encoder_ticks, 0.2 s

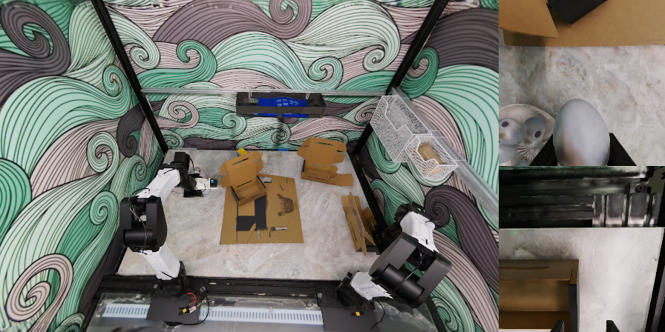R joints -42 80 53 -64 0 48, 161 -447 75, -1 2 -100, -100 -1 1, 39. L joints 4 98 73 -48 16 89, 374 280 105, 29 -26 -92, -96 -8 -28, 42. Camera -139 30 882, 65 4 -76, 5 -100 -1
1574,2963,2647,1323,2047,2592,39,2091,3164,2877,1499,2229,3059,42

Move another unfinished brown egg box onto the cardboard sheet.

1580,2977,2623,1368,2046,2608,40,2035,3093,2836,1521,2218,3083,36
